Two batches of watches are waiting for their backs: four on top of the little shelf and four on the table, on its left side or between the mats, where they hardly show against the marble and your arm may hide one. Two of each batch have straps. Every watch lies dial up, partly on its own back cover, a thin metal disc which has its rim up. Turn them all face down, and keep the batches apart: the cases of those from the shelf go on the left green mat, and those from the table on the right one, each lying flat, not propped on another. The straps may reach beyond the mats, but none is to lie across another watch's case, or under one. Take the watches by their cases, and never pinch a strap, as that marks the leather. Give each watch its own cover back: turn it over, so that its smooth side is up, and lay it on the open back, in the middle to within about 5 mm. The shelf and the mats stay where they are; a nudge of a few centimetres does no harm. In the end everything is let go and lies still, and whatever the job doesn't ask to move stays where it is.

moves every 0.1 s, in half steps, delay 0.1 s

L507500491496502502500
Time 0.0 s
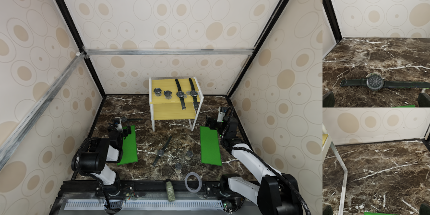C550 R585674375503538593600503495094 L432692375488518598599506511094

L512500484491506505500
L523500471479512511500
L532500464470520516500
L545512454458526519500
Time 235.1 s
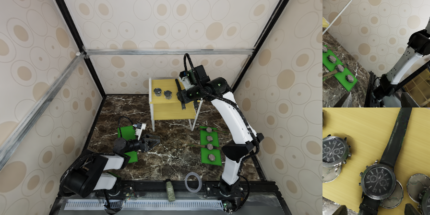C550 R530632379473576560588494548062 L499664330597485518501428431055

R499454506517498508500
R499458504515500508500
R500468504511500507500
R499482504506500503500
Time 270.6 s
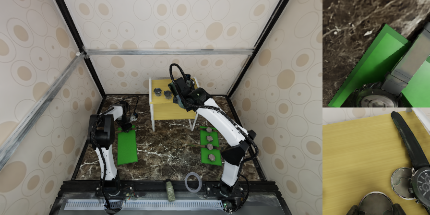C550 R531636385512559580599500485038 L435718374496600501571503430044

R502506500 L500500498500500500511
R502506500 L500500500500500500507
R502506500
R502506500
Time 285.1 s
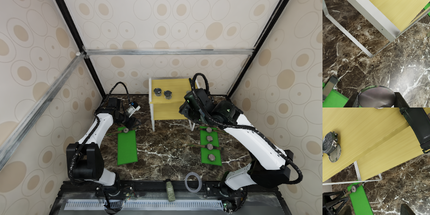C550 R531631355480569569584548476054 L464678366560575528567473430039

R548476530515512456500 L451546510475496527500
R554476532516512452500 L444550507474496531500
R548474528515510458500 L454540506475498525500
R548476532515512456505 L446546507473496528500
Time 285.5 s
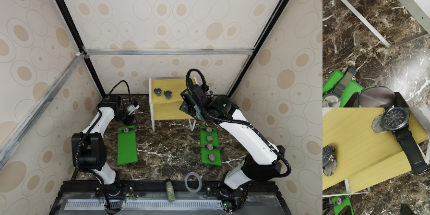C550 R534629360494567574591534477054 L457685373548584525571480433039

R553476536516512452505 L440552503472496532500
R546478531515512460500 L449542498475496525500
R546482533517512456500 L445548497473496529500
R545482535516512454500 L439552493472496532500
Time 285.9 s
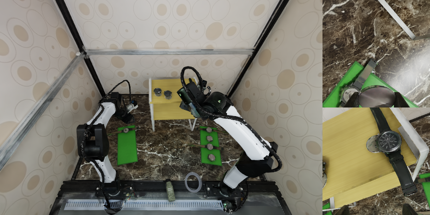C550 R538628364507563577595519476058 L450691377535591520574485435039

R538480530515512462500 L448540490473496526500
R534484532514512470500 L447544482471494528500
R530482533513510476500 L448542474470494532500
R528480529512510484500 L458532473473496526500
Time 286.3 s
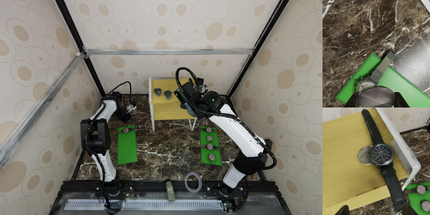C550 R541628369518558579597505475058 L442697380521597515577493436039

R522488530511508489500 L462532466473496528500
R516494530509506491500 L465530458471496528500
R515494526507506493500 L471526457473494526500
R515498524505506493500 L478528456474496519500
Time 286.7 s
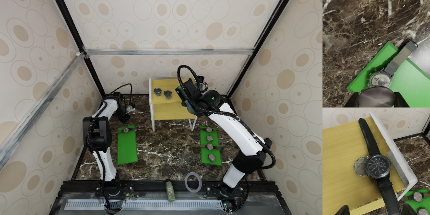C550 R543628373521556580596503474058 L437702380508599510578500438039

R511502523505504495500 L486526455478496515500
R509504523505504495500 L490526455477494513500
R506504517503504496500 L494526454479494509500
R506498515 L498528454478494505500
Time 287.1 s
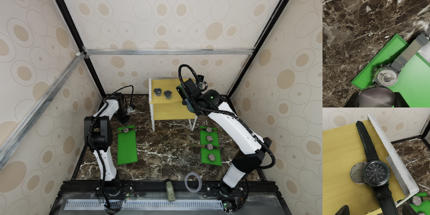C550 R544629375522555581596501473058 L435703380501600508578504437039

R506500517 L499530456480494502500
R507504521 L499530458480494500500
R505506522 L499532460480494500500
R502508516 L501528460480494500500
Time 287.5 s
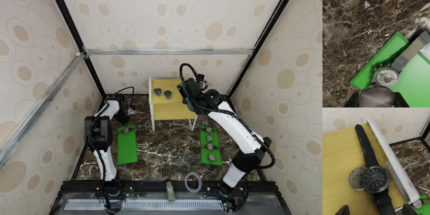C550 R545629378523554581596502472058 L435704379501600508578504437039

R499506510 L501526460480494500500
R501504506 L501522458480494500500
R502502504 L501520458480494500500
R502502504 L501520458480494500500
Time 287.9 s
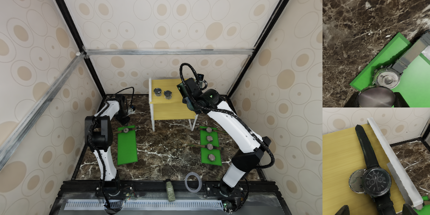C550 R544629378522554581596501473058 L435705379500600508578504438039

R502502504 L501518462482496500500
R502502504 L500512470486496500500
R502502504 L502504480490498499500
R504500501 L501500490
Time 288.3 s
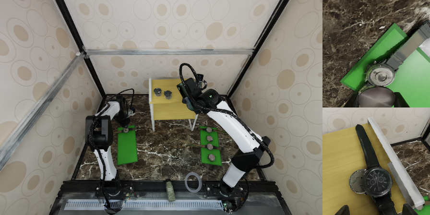C550 R544630379523554581596501473058 L435708375500600501579500439039

R504498501 L501498496
R504498500
R504496500 L500498504
R504496500 L500498504
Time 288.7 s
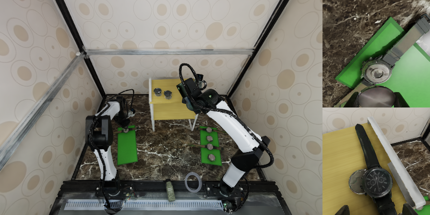C550 R544630379523554581596501472058 L435708374500600499580499439039

R504496500 L500498504
R502498500 L501498506
L500498504
L500498504
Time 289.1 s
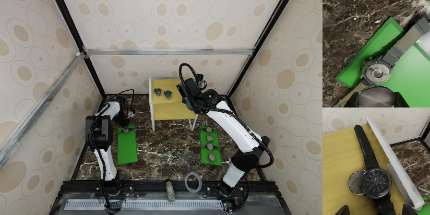C550 R545630379524554581596500472058 L435708374500600499580499439039

L500498504
L500498504
L500498504
L500498504
L500498504
L500498504
L500498504
hold
R500502504 L500506502
R501504510 L500512502
R502508518 L502524500
R503510522 L501532496
R498512520 L503536490
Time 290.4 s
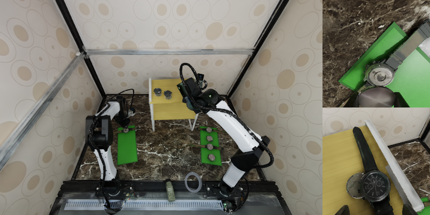C550 R546630381525553581595502470058 L435709376500600502580501439039

R494514519 L502536488
R490516519498494500500 L503532490
R492516519496494500500 L503532490
R490514515496492500500 L502528488
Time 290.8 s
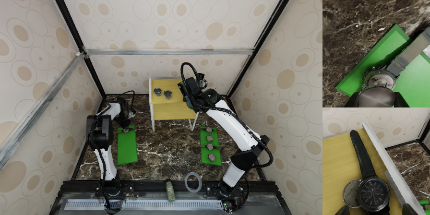C550 R547631383526552581595502469058 L435712376500600502579501439039

R490512515496492500500 L502528488
R488512516496492500500 L501530488
R489512511496492500500 L501526488
R489512509496494500500 L502522486
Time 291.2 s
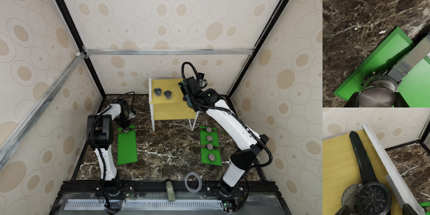C550 R547632385525552581595502469058 L435714376500600502579501439039

R487510506496492500500 L500516486
R488508503496494500500 L502514486
R488508503496494500500 L502514484
R488508503496494500500 L502514484
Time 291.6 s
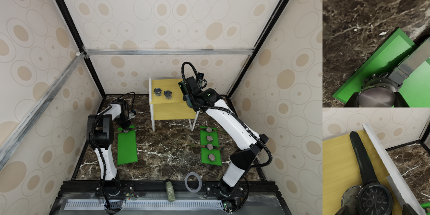C550 R547632385525552581595502470058 L435715376500600502579501439039

R490506503496494500500 L500512486
R494502501 L501506494
L500504498
R500496500 L500502498
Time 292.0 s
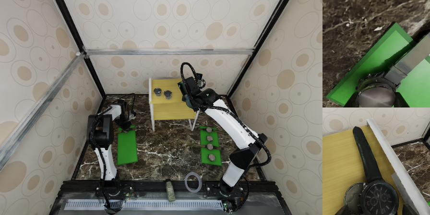C550 R545634385523554581596501472058 L435716374500600500579500439039

R502494500
R502494500
R502494500
R500494500
R500494500
R500494500
hold
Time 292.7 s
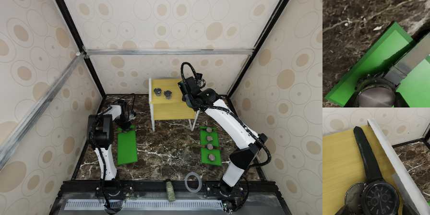C550 R545633386523554581596501472058 L435717374500600500579499439039

hold
hold
hold
R502502502 L500498500500500500514
R502504504 L500498500500500500511
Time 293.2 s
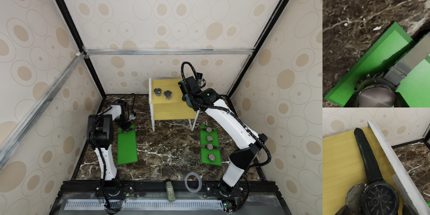C550 R545633386522554581596502472058 L435717374500600500579499439043

R503506510 L500498500500500500506
R501510512
R500512516
R498514516
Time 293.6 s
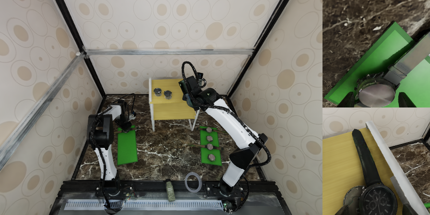C550 R546633387523553581596502471058 L435717374500600500579499439050

R498514516
R498514514
R497514510
R497514506
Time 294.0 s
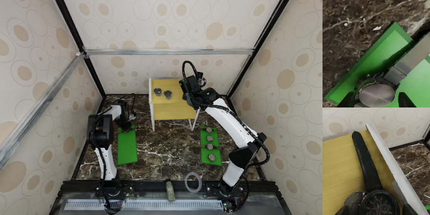C550 R546633388523553581596502471058 L435717374500600500579499439050

R497512504
R497512504
R499514504
R498512502
R498512502
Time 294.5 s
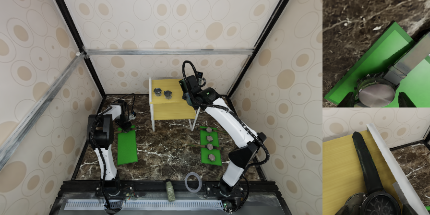C550 R546634389523553582596502472058 L435717374500600499579499439050

R498512500
R498508500
R500504500
hold
